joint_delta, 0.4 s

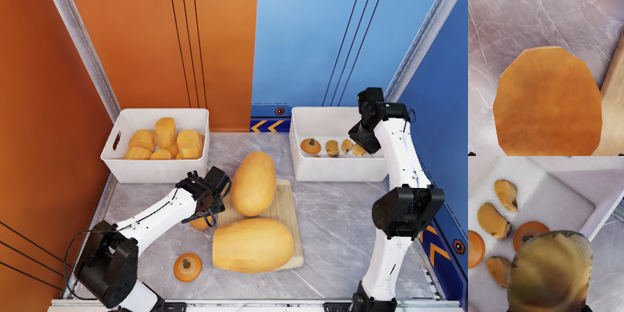R joints -2 119 130 -77 19 48, 466 -384 236, 37 -35 -86, -80 -59 -11, 43. L joints -33 89 65 -52 -19 -51, 296 173 103, 39 14 -91, 33 -94 -1, 93. Camera -129 57 873, 65 1 -76, 0 -100 -1

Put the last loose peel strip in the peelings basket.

R453587620562437314457 L510514486530495505501
